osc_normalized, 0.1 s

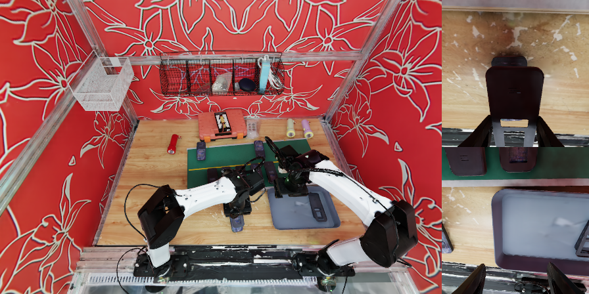R 228 -175 124, 1 5 -100, 8 -100 -5, 68. L 179 16 69, 0 -4 -100, 10 -99 4, 47. Camera -99 63 864, 61 2 -79, 0 -100 -2

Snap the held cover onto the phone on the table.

[0.000, 0.000, 0.000, -0.001, 0.005, 0.002, -0.49, 0.000, 0.001, -0.019, 0.001, 0.000, 0.004, 0.95]
